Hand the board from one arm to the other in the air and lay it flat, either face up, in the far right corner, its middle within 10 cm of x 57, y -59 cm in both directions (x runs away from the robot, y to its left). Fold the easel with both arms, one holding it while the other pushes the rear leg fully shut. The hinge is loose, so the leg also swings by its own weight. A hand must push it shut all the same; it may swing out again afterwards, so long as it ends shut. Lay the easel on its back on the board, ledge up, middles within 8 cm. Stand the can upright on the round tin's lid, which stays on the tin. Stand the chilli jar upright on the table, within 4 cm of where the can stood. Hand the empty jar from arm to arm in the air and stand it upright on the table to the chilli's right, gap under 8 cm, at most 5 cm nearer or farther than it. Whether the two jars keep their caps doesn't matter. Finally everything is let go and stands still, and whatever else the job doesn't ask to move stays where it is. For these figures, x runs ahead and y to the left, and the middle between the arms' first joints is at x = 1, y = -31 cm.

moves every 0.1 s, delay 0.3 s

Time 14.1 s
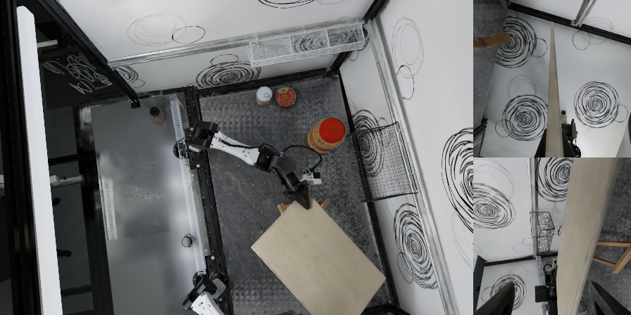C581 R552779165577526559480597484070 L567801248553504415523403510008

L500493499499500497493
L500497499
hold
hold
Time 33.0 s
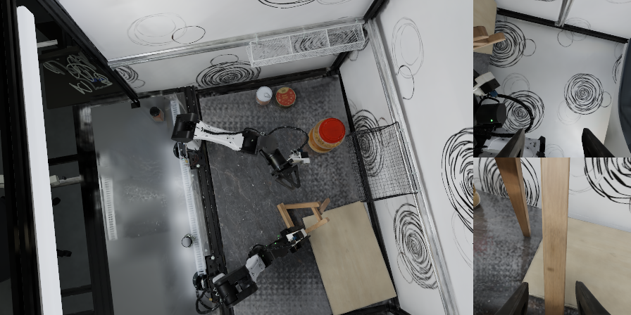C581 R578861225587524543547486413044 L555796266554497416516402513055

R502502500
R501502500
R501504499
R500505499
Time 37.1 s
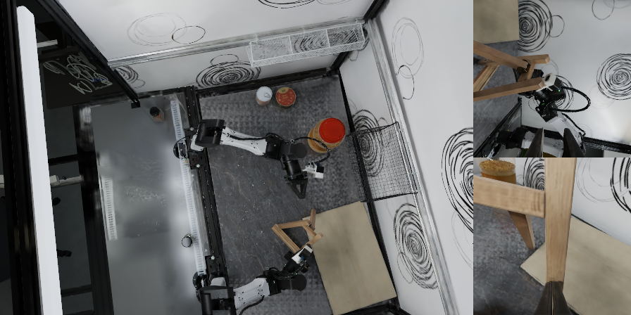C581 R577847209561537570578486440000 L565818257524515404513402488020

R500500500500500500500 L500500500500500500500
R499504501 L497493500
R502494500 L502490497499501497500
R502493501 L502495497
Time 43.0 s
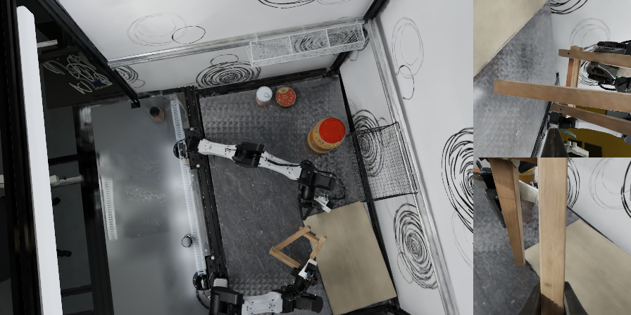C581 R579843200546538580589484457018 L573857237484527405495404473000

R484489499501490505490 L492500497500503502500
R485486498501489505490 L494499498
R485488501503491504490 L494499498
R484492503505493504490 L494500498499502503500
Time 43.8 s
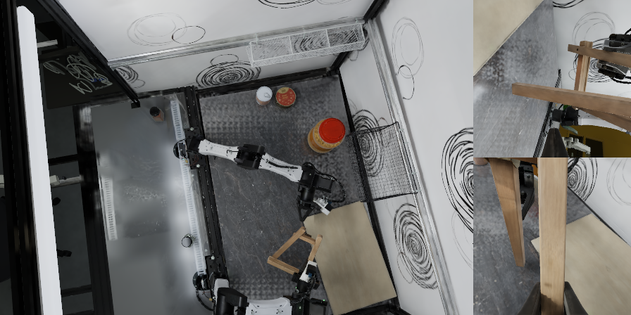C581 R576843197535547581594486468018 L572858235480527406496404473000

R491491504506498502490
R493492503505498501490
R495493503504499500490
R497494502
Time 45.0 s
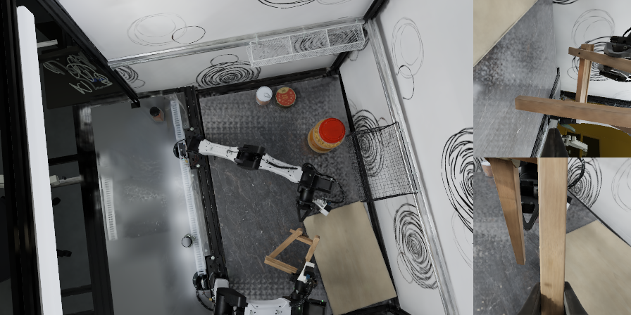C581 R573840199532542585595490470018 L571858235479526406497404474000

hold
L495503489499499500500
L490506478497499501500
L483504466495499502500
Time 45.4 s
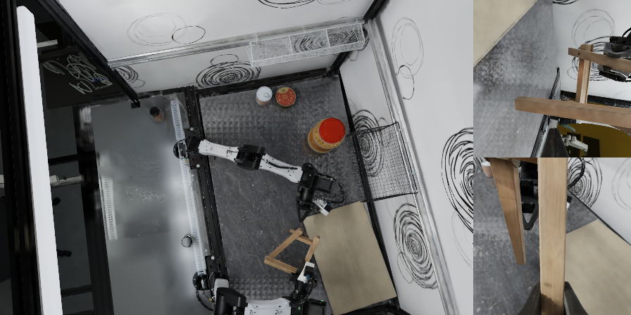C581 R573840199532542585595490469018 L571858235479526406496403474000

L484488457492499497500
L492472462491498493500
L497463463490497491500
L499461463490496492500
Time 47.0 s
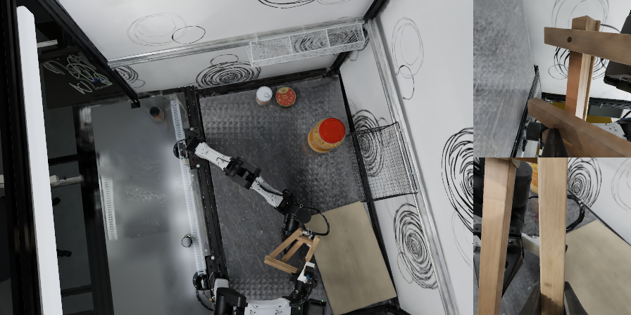C581 R574840199532542585595490469018 L553855199475507403504400491000

L508485498498495497500
L508485499498495497500
L507487499498496497500
L505487500498497497500
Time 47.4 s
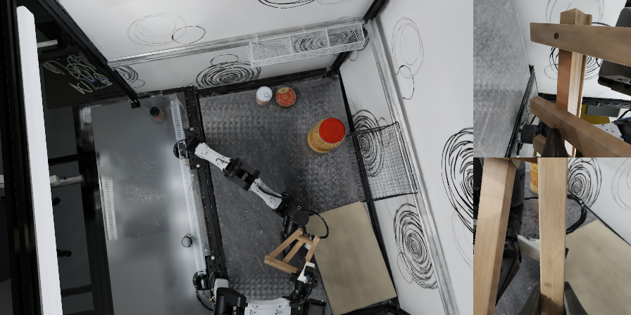C581 R574840199532542585595490469018 L553854198476506403504400493000

L503488499498498497500
L501488500498499497500
L500489500
L499490500
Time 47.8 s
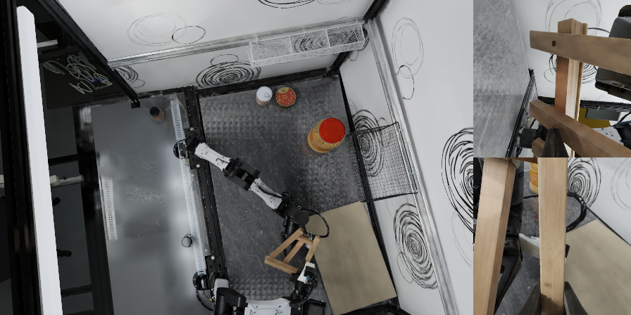C581 R574840198532542585595490469018 L555853198480506402504400493000

L499490500
L499491500
L498491500
L499492500
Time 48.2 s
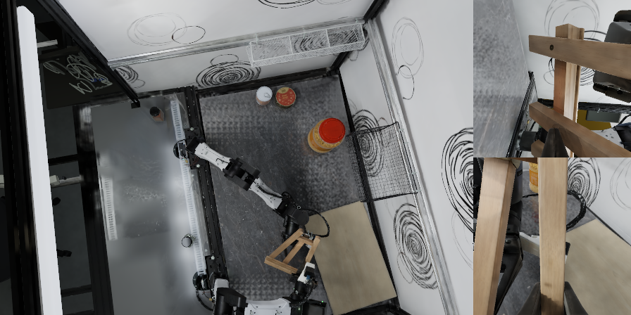C581 R574840198533542584594490469018 L555853198480506402503400493000

L499493500
L498495500
L498496499
L498497499
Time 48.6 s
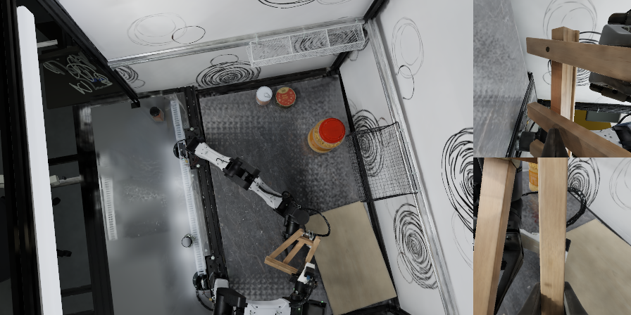C581 R574840198533542584594490468018 L556852198481506402502400494000

L498497499
L498497499
L498497499
L498497499
L498497499
L498497499
L498497499
L498498499
L499498499
L499498499
L499498499
L499498499
L499498499
L499498499
L503504510502501499500
L508511521504501499500
L512518532506500499514
L515528541508499500505
L516539543510498502500
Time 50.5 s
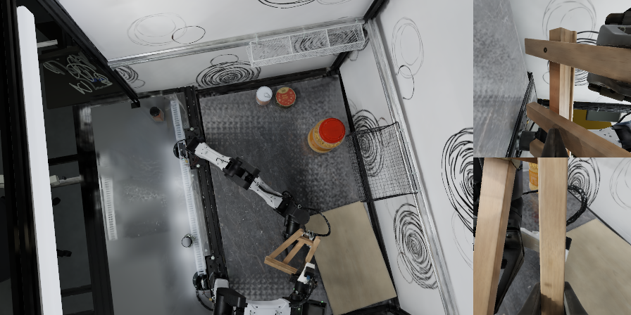C581 R574840198533542584594490469018 L556851199480506402500400494000

R502500497498503503490 L510548547514494505500
R504498495498505505490 L506561552518490510509
R504497495498505505490 L502564541517491513509
R505494495499506505490 L503562539517489513505
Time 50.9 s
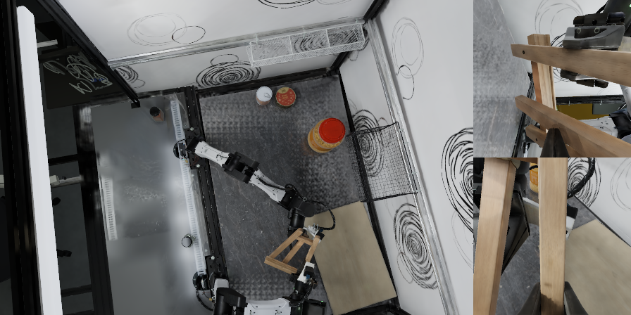C581 R574841198533543584594488469018 L560844209481508402487401494001

R508490492498510506490 L501561543518487512509
R511487490496513508490 L498563552520484513509
R509485492497511506490 L501558544518486512505
R509482492497511505490 L502555543517486511500
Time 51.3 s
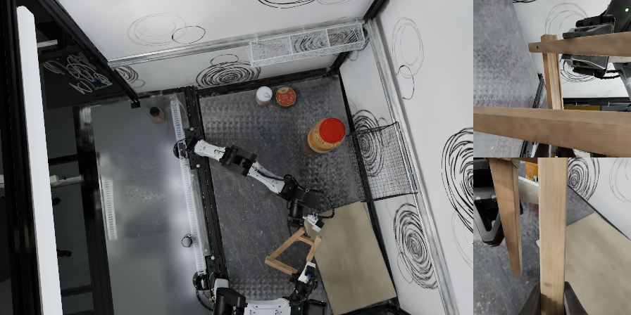C581 R575842197534548581593491465018 L559847218487516402488402486013

R508483491497513506490 L498558545519485511509
R506483493498511505490 L495561539517487514509
R507480492497513505490 L496559546518486514500
R508478491496514505490 L496558549519485513500
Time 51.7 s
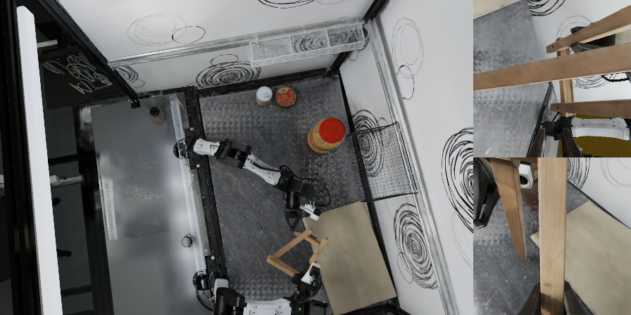C581 R577842194538555575590496456018 L559848228498524403487404476022

R507478493497511503490 L494559542517488514509
R508477491497512503490 L493558546518487514509
R508479490496514504490 L491559551519486513500
R506480492497512503490 L489560545517488515500
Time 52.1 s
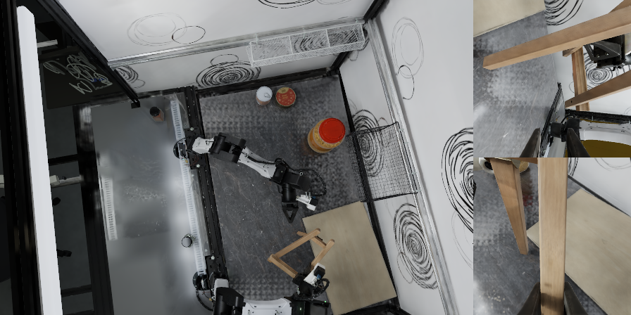C581 R580841192542561568585500448018 L558849238508532406489406467030

R507480492497513503490 L489558548518487514500
R507480490496515503490 L489558550519486514509
R506480491497512502490 L487559543517488515509
R508479490496514502490 L486558549517487515500
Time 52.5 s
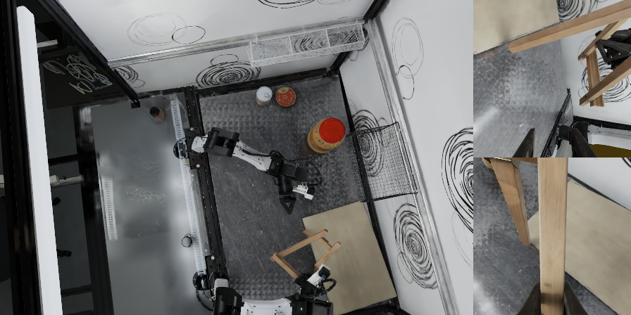C581 R581840190544566561580502440018 L558849247517539410489409459034

R509479489496515502490 L485559552518486515500
R507480492497512501490 L484559545516488516508
R508481491497514502490 L484557548517487516508
R509483489496515503490 L482558552518486515505
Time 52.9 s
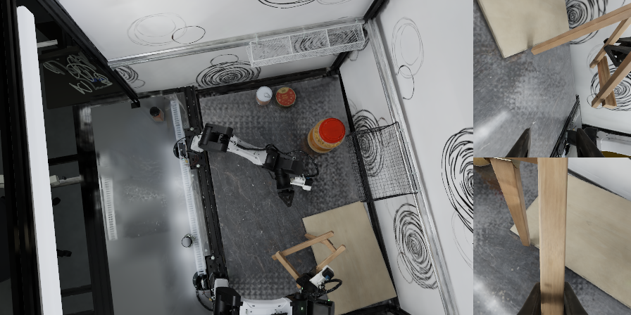C581 R583839188546572552573503431018 L557851257527546415492414450043

R508483491497513502490 L481559545516488517500
R510485490497514502490 L481558549516487516500
R510489489496516504490 L480557551517487516508
R509491490497513503490 L479559545515489517508
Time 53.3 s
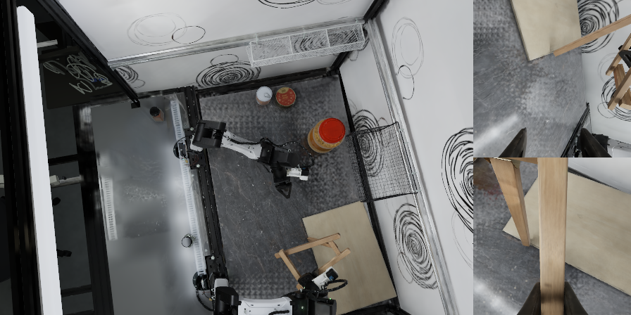C581 R584836187549576544565502424018 L556851267536553423496418442051

R510490489496514503490 L478556549516487517505
R510490488496516504490 L477557551517487516500
R510489490497513502490 L476558544514489518509
R510489490496515502490 L476556548515488517508
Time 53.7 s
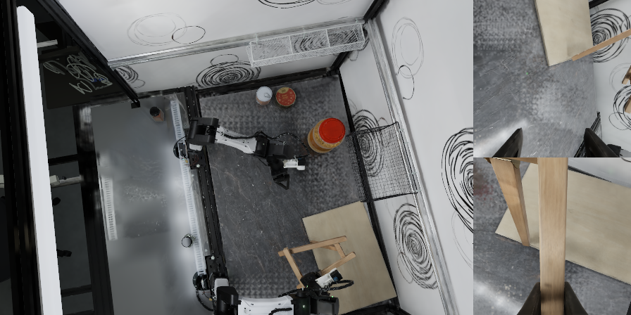C581 R586835185548580535557502418018 L555852276544557431499423436059

R509490488495517503490 L474557551516486517500
R509490490496514501490 L473557544514488518500
R510489489496514501490 L473555546514488518500
R515495488496515502490 L473555550515487517509
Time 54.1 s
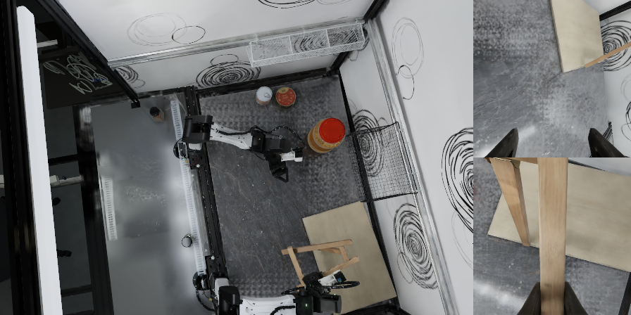C581 R587835183547584526548500412018 L554853286552562441504429429068

R515494490497512501490 L473557543513488518509
R520500492496512501490 L471556547514487518505
R519502492496512502490 L471555548514487518500
R518498493497510500490 L471555541512489519515
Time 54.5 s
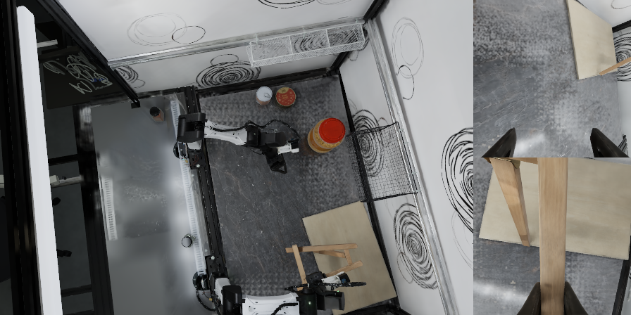C581 R590835182546587518539498408018 L552853297559565452510436424076

R524504495498508500490 L469555545513487519515
R529511496498506500490 L467555548514486518508
R526508497498505499490 L468556541511488519500
R527512499498504499490 L468554544511488518500
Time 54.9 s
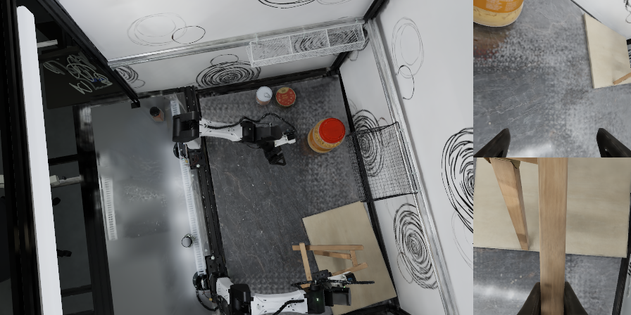C581 R594838181543589512533497406018 L551853306564568463515442420091

R530511500499504499490 L468553546512487518500
R528502499499504497490 L468554539510489519500
R532507499499504498490 L467551542511487518500
R531509499499504499490 L467551543512487518500
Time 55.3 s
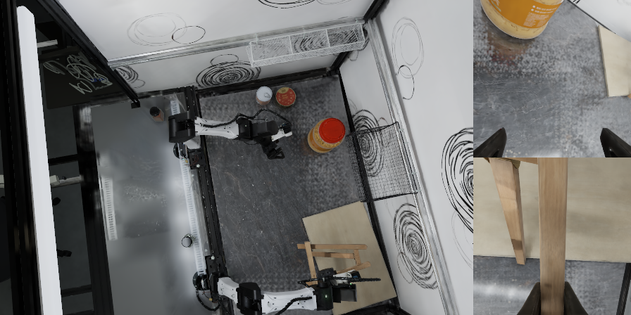C581 R601845182539592511532497405018 L549855316567570475522449417091

R536516501499503499490 L463552551513484517500
R525512499499503499490 L467551541510487517500
R521517499499503501490 L467550542510487517500
R522516499499503500490 L468548543511487517500
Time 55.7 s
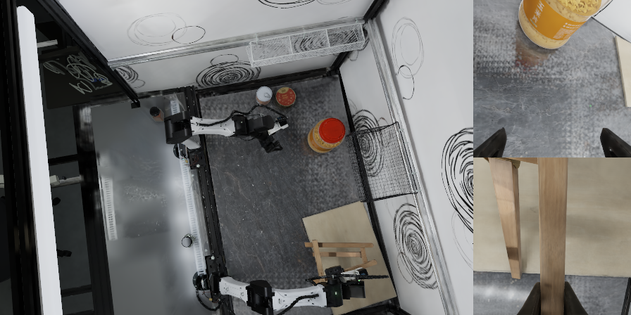C581 R611850183538592510532497405018 L546855327570571489531456415091

R528522500499503500490 L465548550513485516500
R526531499499503501490 L463547552513484516500
R522535499498503502490 L463547551513484516500
R516533498498503502490 L463545552513483516500
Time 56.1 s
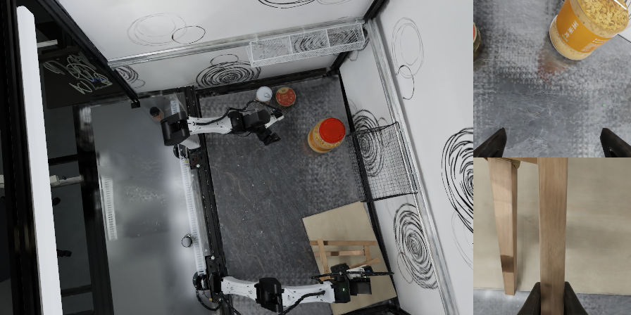C581 R617858184535593510532498405018 L543856338571570504539465415091

R514529497498503501490 L462545552513483515500
R514523497499503500490 L462544549512483515500
R515518497499503498490 L462543547511484515500
R514514497499503498490 L464542542509485515500
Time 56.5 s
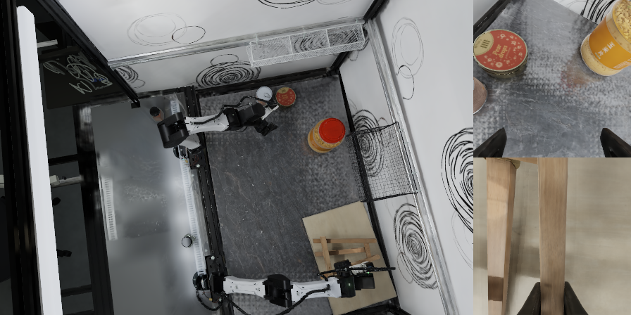C581 R620873185529595509532499405018 L539856352571567523550475417091

R511511496499503498490 L465542537507486515500
R511508496499503497490 L467543531505488516500
R508506496499503498490 L470545522503490516500
R507505496499503498490 L470546519501490516500
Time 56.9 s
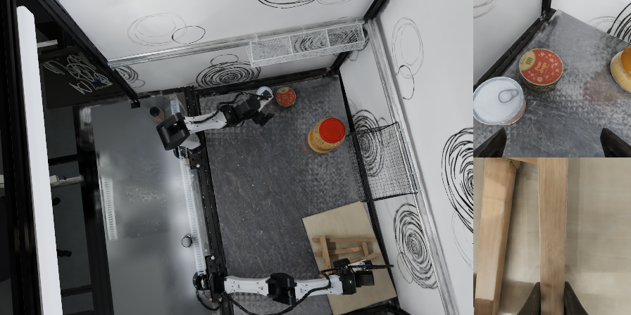C581 R622880185527596509532500405018 L535855364568562539560484421091

R506505496499503498490 L470549516500491516500
R505504496499503499490 L470550516499491517500
R504504496499503499490 L471551514498491517500
R504504496499503499490 L471551513497491517500
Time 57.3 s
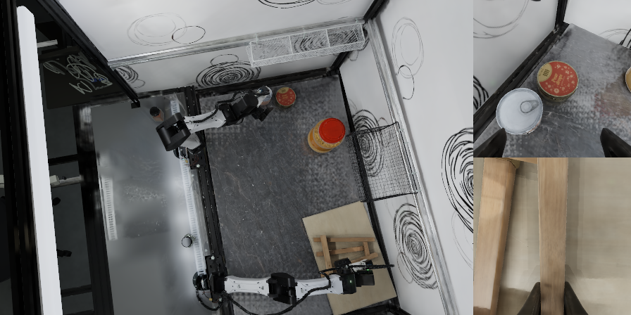C581 R623880186528596509532499405018 L533853370567558547563489424091

R503504496499503499490 L471552513497491517500
R502503496 L470554513496491518500
R501503497 L472555509495492518500
R499502497 L473555506494493518500
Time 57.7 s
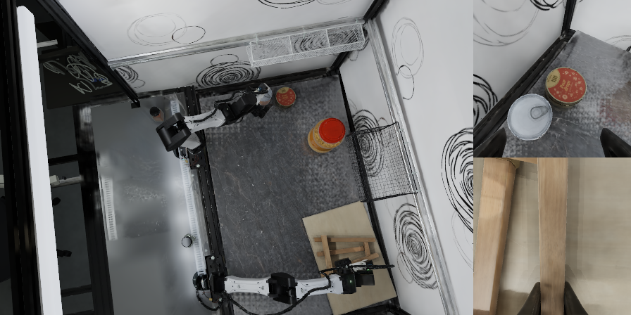C581 R624881185530595508531499405018 L532852373566555552566491425091

R498502498 L474555503494494518500
R498502498 L474555503494494518500
R498502498 L474555503494494518500
R497502498 L474555503493494517500
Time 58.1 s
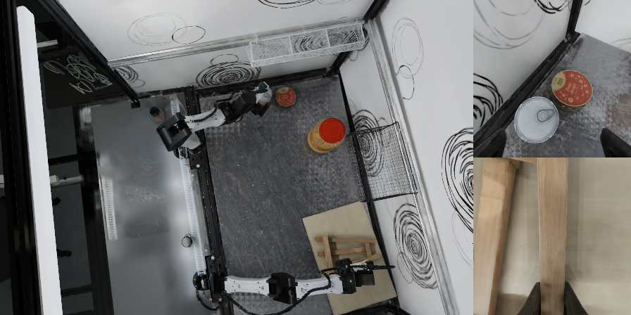C581 R625881185530595508530498404018 L532852375565554553567492426091

R496501499 L477549501494495516500
R496501499 L484532500495497511500
R496501499 L491516499498498506500
R496501499 L496507499499499503500
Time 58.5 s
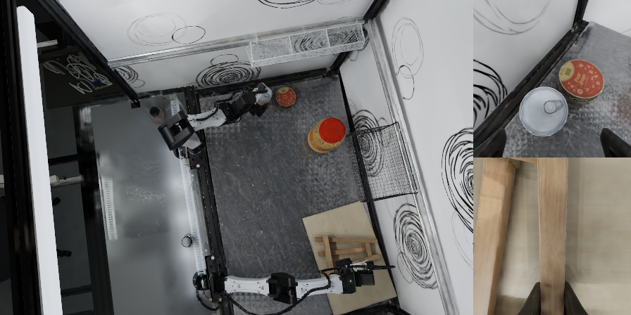C581 R625881185531595507529498404018 L527861376557562554570496429091

R497501500 L498504499
R497501500 L499502499
R497501500
R497501500
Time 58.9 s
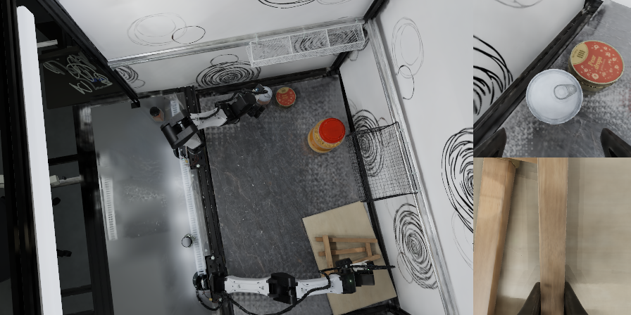C581 R625881185531595508529498404018 L525865376553565554572499430091

R497500500
R497501500
R497501499
R497501499
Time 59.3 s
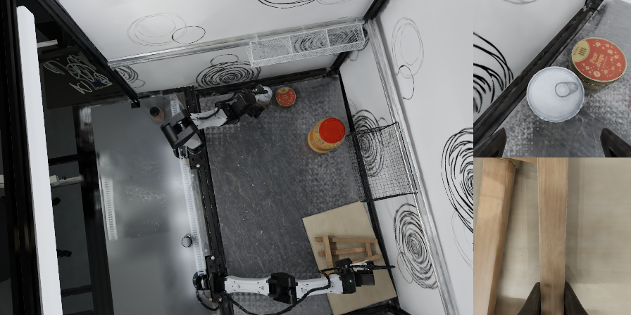C581 R625881185531595508529498404018 L525865376552566554572500430091

R497500500
R497500500
R497500500499500502540 L507506505
R497500499499500502540 L512513511
R500499500500500500535 L520521519
R511496501500500495506 L526519526501500496500
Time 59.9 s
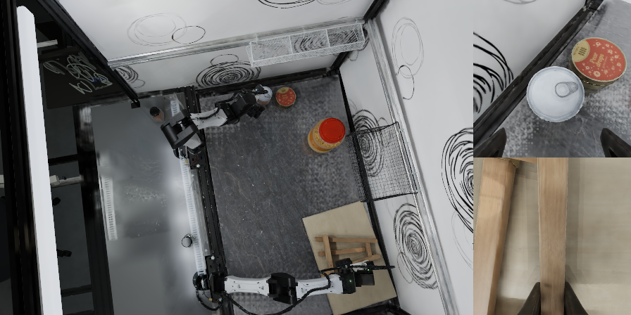C581 R625881185530595508529498404027 L525866376552566554572500430091

R514495502501500494500 L526503523503501494500
R513495501501500494500 L527496523505501492500
R512496501501500495500 L527495522505501492500
R506488500501500496500 L522496518504501493500
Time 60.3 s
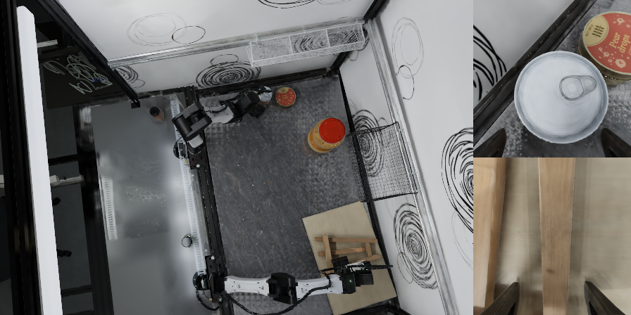C581 R621882184525597506529499404061 L527878380547572551572501431091

R499480500500500497500 L515495512503501495500
R494473499 L510489508503501495500
R491466498500500497500 L510488507503501495500
R490459497501500497500 L509489507503501495500
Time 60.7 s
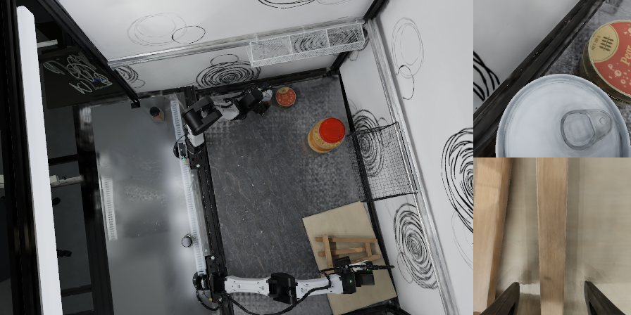C581 R624881185528596507529498404061 L532880383549570552572500431091

R490456497501500496500 L508489506503501496500
R494461499501500496500 L507491505502500497500
R492468499 L505494503
R491474499 L502498502
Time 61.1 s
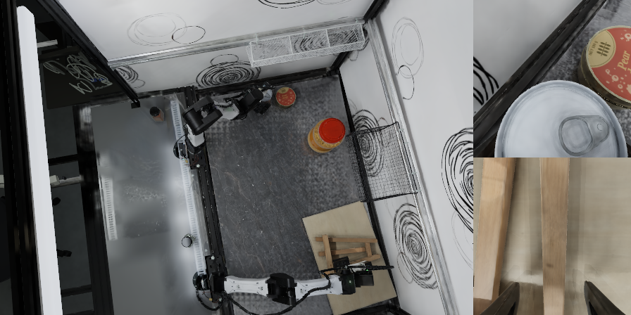C581 R622877184529595507529498404061 L533879384551568553572500430091

R491474499
R492471499500499498500 L499502499
R494467499501499496500 L499502499
R494464498501500495500 L499502499
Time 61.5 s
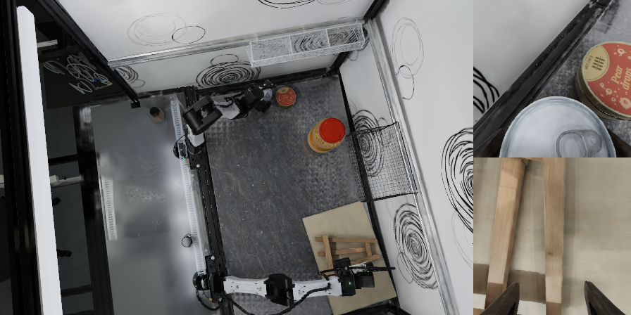C581 R621874184529596507529498404061 L534877385553566554572499430091

R494467498501500496500 L499502499
R495473499501500497500 L499502499
R496480499 L499502499
R496482499 L499502499
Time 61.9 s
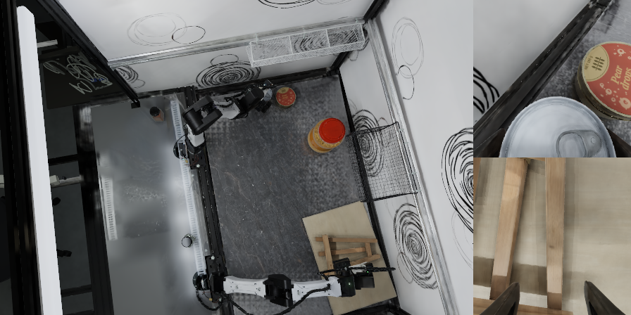C581 R620870184530595507529498404061 L534877385553566554572499430091

R496481499 L499502499
R496481499
R497482499
R498483500
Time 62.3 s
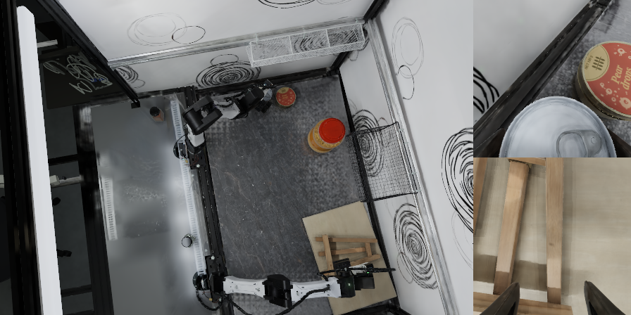C581 R620870184530595507529498404061 L534877385553566553572499430091

R499490501
hold
R499506501
R499507501
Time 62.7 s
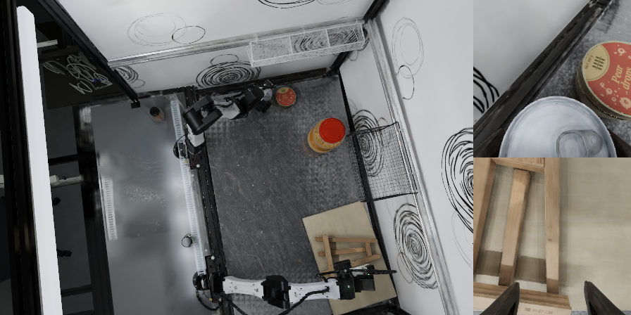C581 R619863184533594507529497404061 L534877385553566553572499430091

R500506501
R500506501
R500506500
R500506500
R500506500
R500506500
R500506500
R500506500 L500500500500500500460
R500506500 L499501500500500500460
R500505500 L499500500500500500460
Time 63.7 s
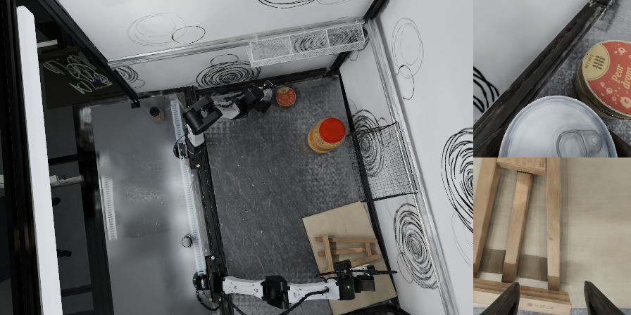C581 R619863184533594508529498404061 L534877385553566553572499430091

R500505500 L499500500501500500460
R501504500 L499500500501500500460
R501503500 L499488500
L499476500
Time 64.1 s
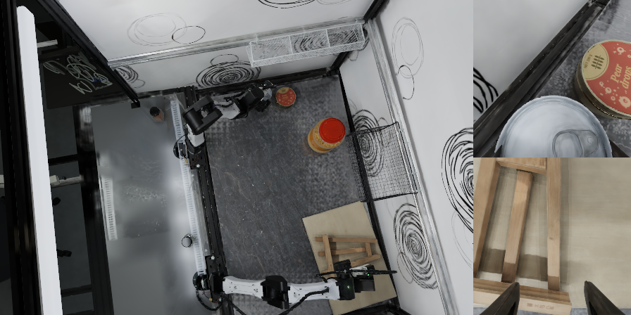C581 R619864184532594508529498404061 L534877385553566553572499430072

L502456500
R501497500 L508436502
R501497500 L527433505503500496490
R501497500 L541440506505500494490
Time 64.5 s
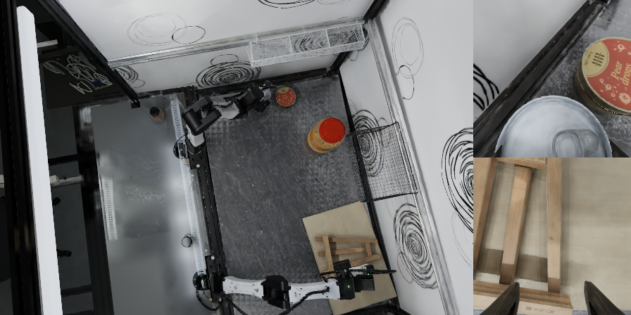C581 R619865184531595507529498404061 L532877384550570551572500430072

R500497500 L545457503504500495490
R500497500 L545476501502499497490
R500497500 L544486503502497497490
R500497500 L544485505503497496490
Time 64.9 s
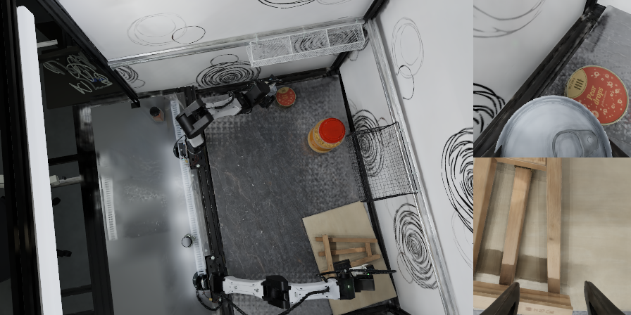C581 R619865184531595507529498404061 L542861385552568551570500429072

R500497500 L535479506504497494490
R500497500 L530480507505497493490
R500497500 L526483508505497492490
R500497500 L526487508505497493490
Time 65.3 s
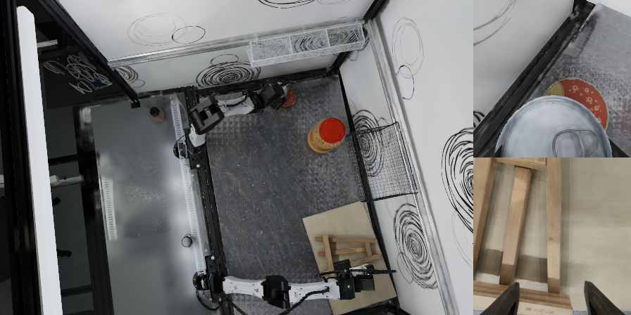C581 R619865184531595507529498404061 L553865383549572549570501428072

R500498500 L525486507505498492490
R500498500 L520489505504498493490
R500498500 L515492504504499494490
R500498500 L512494503503499495490
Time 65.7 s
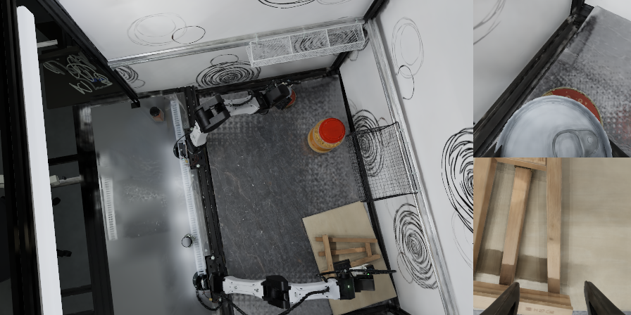C581 R619865184531595507529498404061 L557866384549571551571501430072

R500498500 L511497502503499495490
R500498500 L509500502502499496490
R500498500 L508502501502500497490
L506502500
